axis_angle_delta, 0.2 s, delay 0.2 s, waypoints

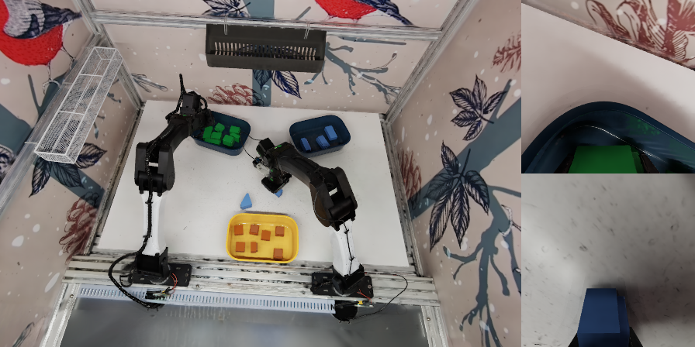R 338 -71 20, -1 -1 -100, 74 -67 0, 23. L 628 231 62, 67 -16 -72, 16 -92 35, 42. Camera -121 -16 978, 48 1 -88, 6 -100 2

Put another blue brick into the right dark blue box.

right position: 0.1 0.1 0.3; rotation: 0.31 -0.86 -0.40 0.4; gripper: 0.0
left position: 0.0 -0.1 -0.4; rotation: 0.06 0.88 0.46 0.5; gripper: 0.0
